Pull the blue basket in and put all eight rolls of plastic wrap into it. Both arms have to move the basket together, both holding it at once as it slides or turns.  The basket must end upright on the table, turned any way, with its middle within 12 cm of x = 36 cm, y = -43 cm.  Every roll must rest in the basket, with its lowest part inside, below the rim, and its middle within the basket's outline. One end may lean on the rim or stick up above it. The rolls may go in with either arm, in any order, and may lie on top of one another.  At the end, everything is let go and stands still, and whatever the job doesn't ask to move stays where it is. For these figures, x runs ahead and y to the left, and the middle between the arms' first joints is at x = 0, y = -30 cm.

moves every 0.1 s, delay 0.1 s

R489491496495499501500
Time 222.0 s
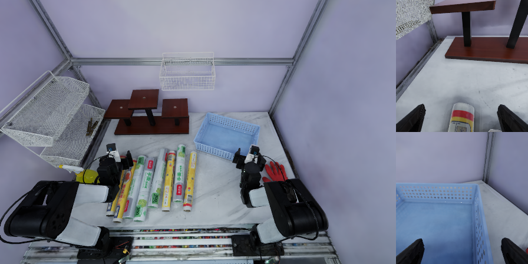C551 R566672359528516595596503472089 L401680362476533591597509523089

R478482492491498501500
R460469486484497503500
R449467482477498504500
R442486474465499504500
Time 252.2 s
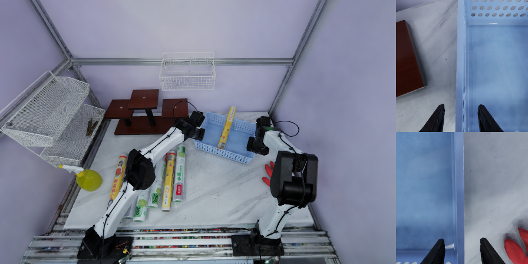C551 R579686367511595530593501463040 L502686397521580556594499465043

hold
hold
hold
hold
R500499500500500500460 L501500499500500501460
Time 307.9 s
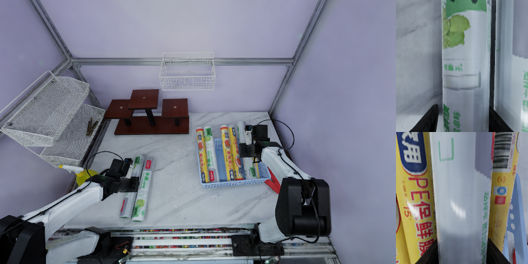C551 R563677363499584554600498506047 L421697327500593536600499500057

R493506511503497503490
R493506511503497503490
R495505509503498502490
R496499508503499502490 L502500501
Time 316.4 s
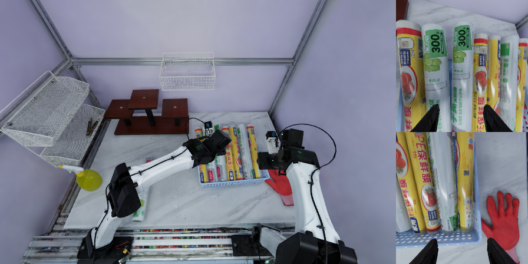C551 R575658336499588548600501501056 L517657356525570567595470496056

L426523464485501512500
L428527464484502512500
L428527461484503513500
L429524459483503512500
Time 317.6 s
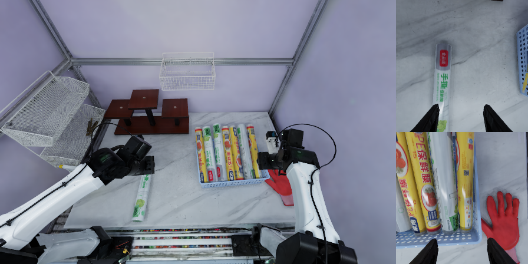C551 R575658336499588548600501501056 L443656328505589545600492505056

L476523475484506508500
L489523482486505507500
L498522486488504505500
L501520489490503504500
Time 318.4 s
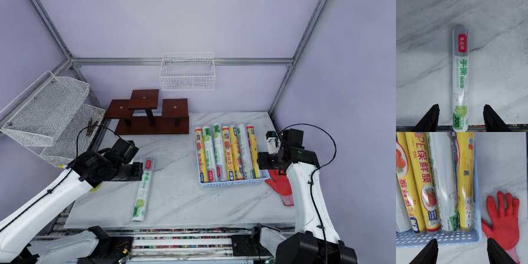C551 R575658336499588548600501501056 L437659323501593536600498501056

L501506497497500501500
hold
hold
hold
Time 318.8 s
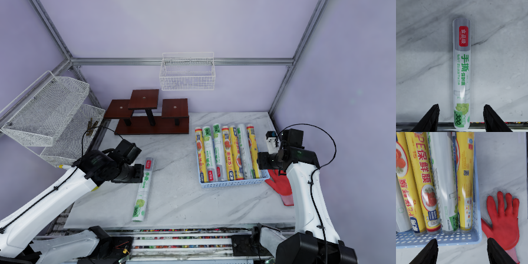C551 R575658336499588548600501501056 L437661322500595532600500501056

hold
hold
L500511498501500500513
L500523494502500500513
L500541489503499500507
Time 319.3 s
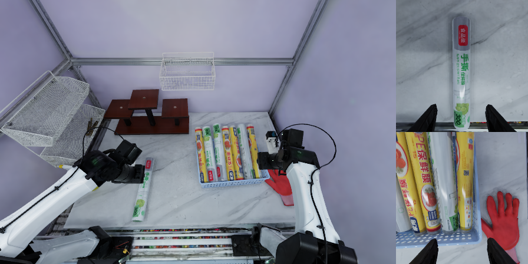C551 R575658336499588548600501501056 L437664321499595531600501500064

L501548489506499499500
L503545500509498497500
L504540512510497496500
L506529523510497496500
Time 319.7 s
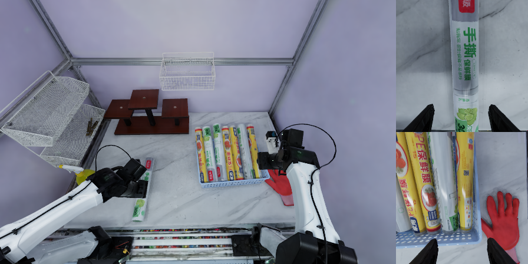C551 R575658336499588548600501501056 L435684313497596528600504498068

L507522526510497496500
L506519526508498497500
L503519524507498498500
L501519522506499498500
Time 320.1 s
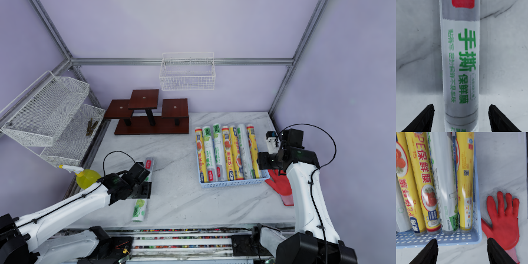C551 R575658336499588548600501501056 L437692318499595531600501500068

L501519520506500499500
L501511516506500499500
L502504513505500499500
L501498511505500499500
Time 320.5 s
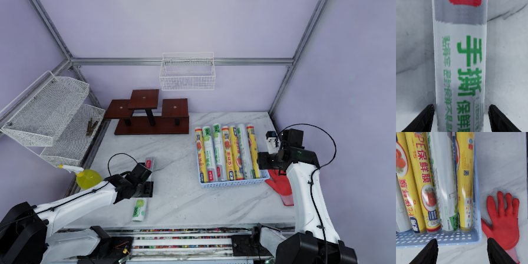C551 R575658336499588548600501501056 L437697320499594533600501501068

L499498509504500499500
L498499507503500500500
L498499506
L498500504
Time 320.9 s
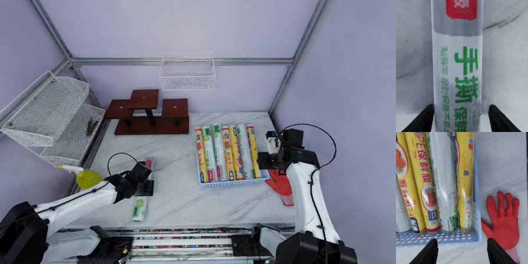C551 R575658336499588548600501501056 L438697322500594535600500501068

L498500502
L498501501
hold
hold
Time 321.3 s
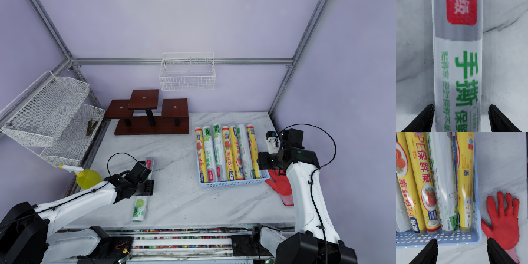C551 R575658336499588548600501501056 L437697323500593536600500500068

hold
L499500500500500500460
L499500499500500500460
L500500499500500500460
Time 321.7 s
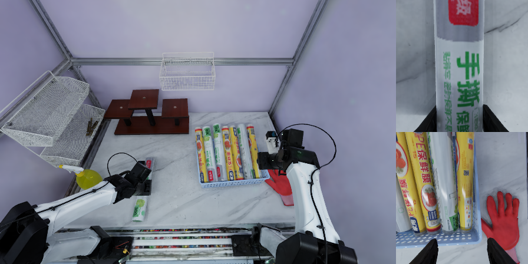C551 R575658336499588548600501501056 L437697323499593536600500501047

L501500499500500500460
L501499499500500500460
L500499499500500500460
L500484499
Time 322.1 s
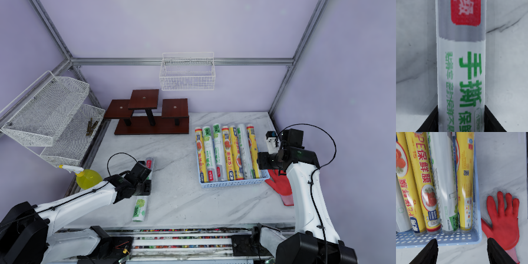C551 R575658336499588548600501501056 L437697323499593536600500501047

L500468500
L511444505501500499490
L523424513504500497490
L544423524508499495490
L555433528508498495490
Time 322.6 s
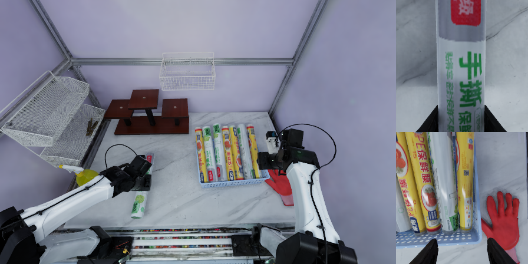C551 R575658336499588548600501501056 L441682325500593537600500499047

L561450529507497496490
L562457531506496496490
L563454533509495495490
L565448536511494494490
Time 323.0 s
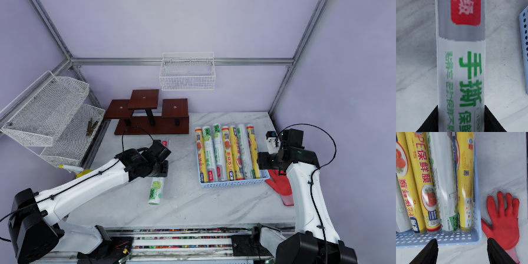C551 R575658336499588548600501501056 L462668334505591542600496496047

L568449538512495493490
L568454538512495492490
L570466539512495491490
L571475539512495489490
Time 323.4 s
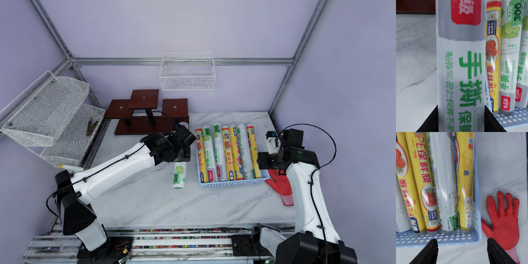C551 R575658336499588548600501501056 L487655346510586551599490497047

L574483540513496487490
L576486540514496486490
L573491539514497485490
L569494537515497484490
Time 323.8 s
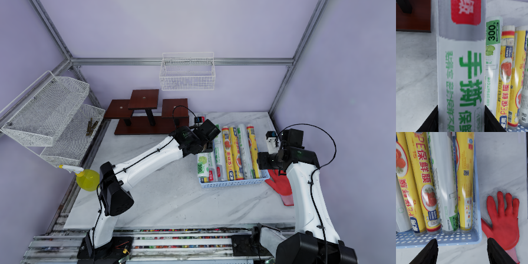C551 R575658336499588548600501501056 L511656358517580558598482497047

L544505524512497487490
L524513514509497489490
L510511507508497491490
L508497506509497489490
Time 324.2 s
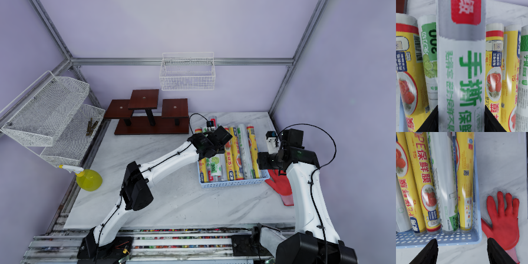C551 R575658336499588548600501501056 L523671363519576562598479496047

L508485505508498488490
L506491507507498491490
L506491507506498493490
L505490506505498494490
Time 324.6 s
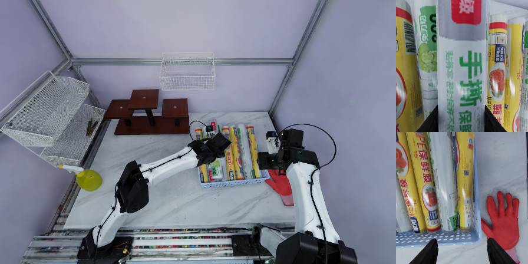C551 R575658336499588548600501501056 L524672362523573564596473496047

L503490505504499496490
L502490505503499497490
L501489504503499498490
L500490504503499498490
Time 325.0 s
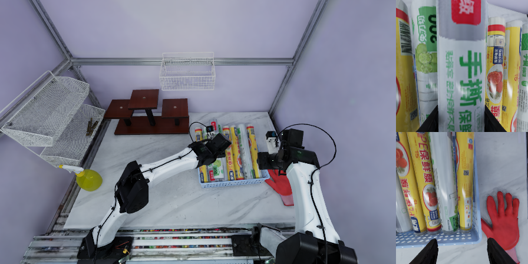C551 R575658336499588548600501501056 L525672363525572565596471496047

L500490504503499498490
L500490504503499498490
L500490504503499498490
L499491503
L499491503
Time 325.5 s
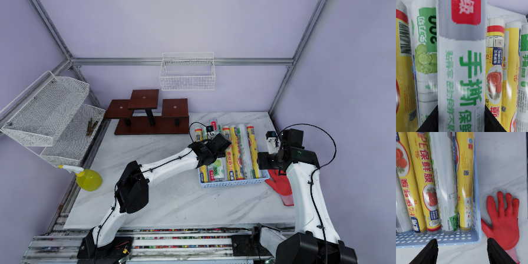C551 R575658336499588548600501501056 L525672363525571566595470496047

L499491503
L499492503
L499492503
L499492502
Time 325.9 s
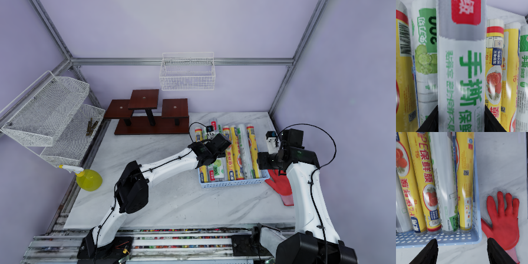C551 R575658336499588548600501501056 L525672363525571566595470496047

L500493502
L500494502
L501495501
L502496500
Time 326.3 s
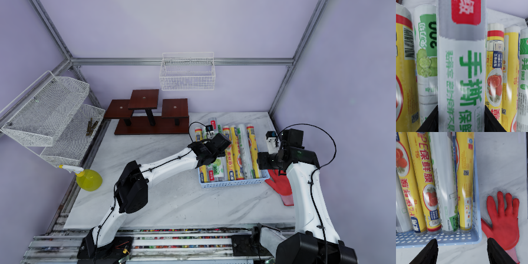C551 R575658336499588548600501501056 L524671364524570567595470496047

L502496499
L503496498
L503497499
L503497499
L503497499
L503497499
L502497499
L503497499
L502497499
L502498499
L502499498
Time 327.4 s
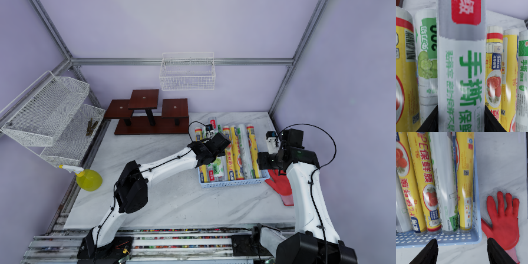C551 R575658336499588548600501501056 L524670364524569568595470496047

L502500499
L502501499
hold
hold
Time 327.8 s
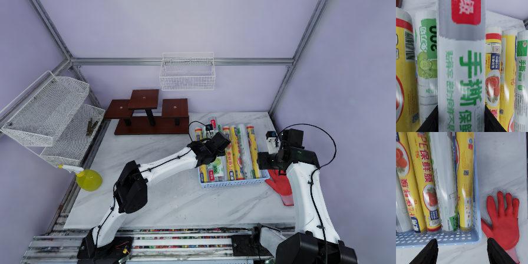C551 R575658336499588548600501501056 L525670364525569568595469496047

hold
L500495497499500500514
L499490496500500500509
L495476490499500501508
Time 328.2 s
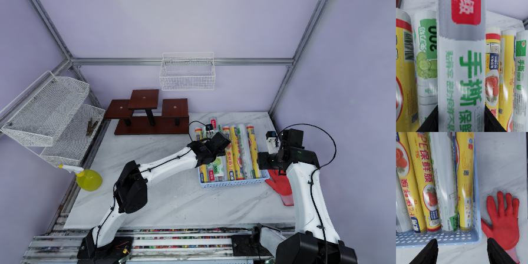C551 R575658336499588548600501501056 L525667365527568568594468496057

L489471484498500503500
L469482471493502511500
L450501458488505519500
L433524449484507526500
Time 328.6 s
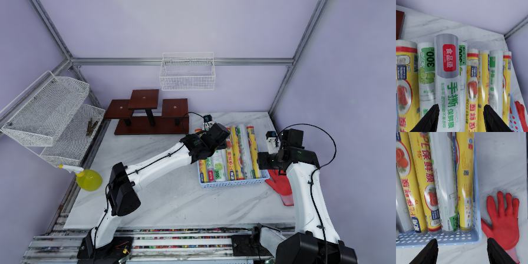C551 R575658336499588548600501501056 L521648361530564570593463494056

L425541446481509531500
L426550447480511532500
L429551449479511532500
L437549457481510529500
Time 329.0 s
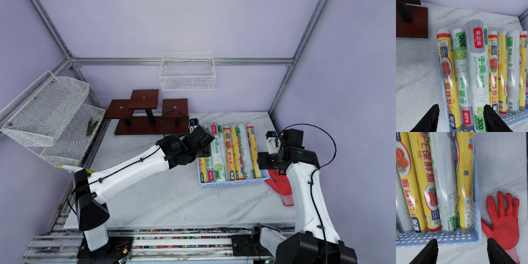C551 R575658336499588548600501501056 L503648348524574562597478490056

L446544463483508526500
L462541474486506521500
L474539481488504518500
L482537487489503515500
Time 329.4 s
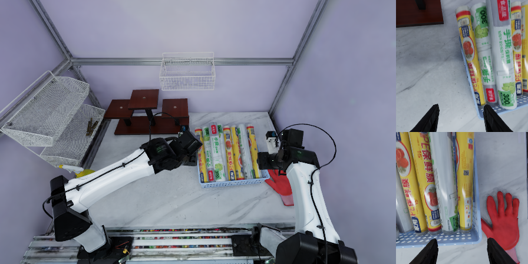C551 R575658336499588548600501501056 L491650340517581556598490484056

L484537489490502514500
L485536490490502513500
L485536490490501513500
L487532491491501511500
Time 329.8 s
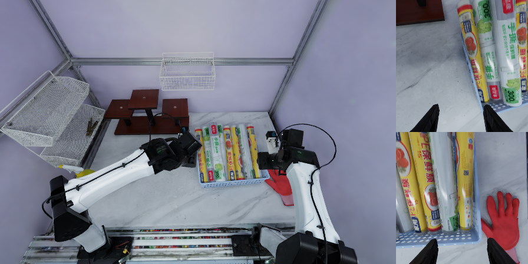C551 R575658336499588548600501501056 L489653338514584553598494483056

L492525494494500509500
L496518497496500506500
L499511499498500504500
L500503500
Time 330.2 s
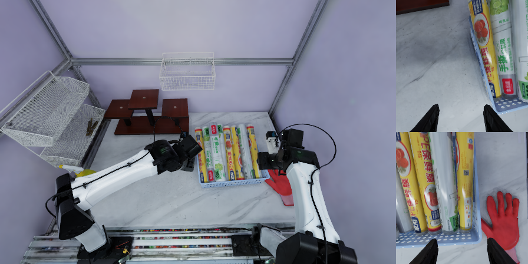C551 R575658336499588548600501501056 L487659337508588548599501483056

hold
L501498501
L501498501
L501498501
